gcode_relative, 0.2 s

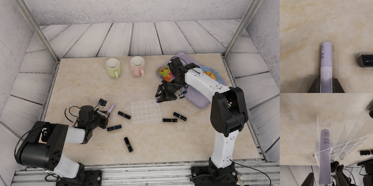R 355 -76 109, -9 58 -81, -99 -13 2, 30. L 321 203 17, 68 -39 -62, -49 -87 1, 16. Camera -83 26 873, 53 -1 -85, -3 -100 -1

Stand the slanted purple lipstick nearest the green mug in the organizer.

T1 G91 G1 X-0.3 Y0.0 Z16.3 A0.0 B0.0 C0.0 S31.0
T2 G91 G1 X-1.8 Y0.4 Z17.6 A0.7 B0.6 C-0.4 S7.7
